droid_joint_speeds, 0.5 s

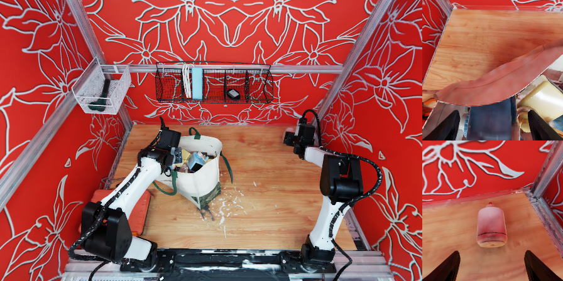R joints -6 118 76 10 6 3, 564 -379 111, 83 -18 -52, -21 -98 0, 73. L joints -15 82 68 -39 -23 -16, 373 260 196, 63 22 -75, 19 -97 -13, 77. Camera -135 67 880, 65 0 -76, 0 -100 0

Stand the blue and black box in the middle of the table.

[0.00, 0.00, 0.00, 0.00, 0.00, 0.00, 0.19, 0.02, 0.03, -0.03, 0.06, 0.01, 0.02, 0.17]
